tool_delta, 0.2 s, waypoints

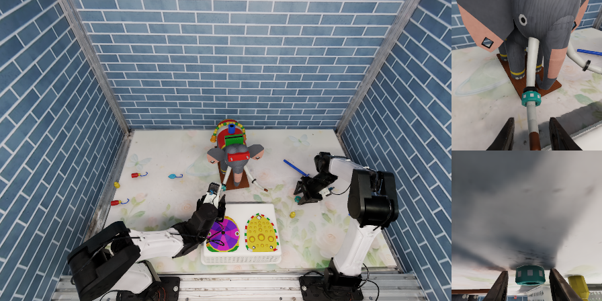R 327 866 458, -42 91 -6, 15 0 -99, 43. L -17 765 411, 31 33 89, 94 0 -33, 38. Camera 882, 1 77 64, 100 -1 0

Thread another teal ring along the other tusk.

R501500500501500499477 L501500500500500500499
